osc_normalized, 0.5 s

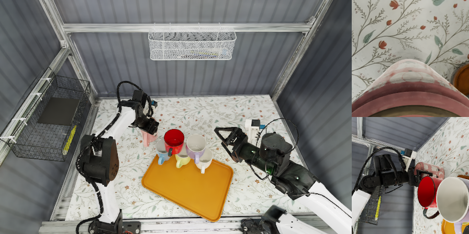R 242 -107 314, 71 65 -26, 3 -40 -91, 97. L 438 195 115, 30 -17 -94, -50 -87 0, 87. Camera -118 60 882, 63 -1 -78, -2 -100 -1

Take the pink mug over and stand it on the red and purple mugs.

[0.013, 0.043, 0.056, 0.039, -0.034, 0.062, -1.00, 0.100, -0.013, 0.349, -0.272, -0.164, 0.180, 0.05]
